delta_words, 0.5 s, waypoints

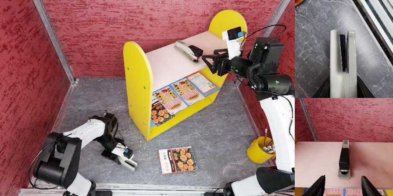R 246 386 532, -54 23 81, 84 1 55, 55. L -110 823 304, 42 86 -28, -50 -4 -87, 36. Camera 871, 1 77 64, 100 -2 0

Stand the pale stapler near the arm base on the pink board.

R right 0 open 1 L left 3 up 27 away 1 tipaway 1 close 36
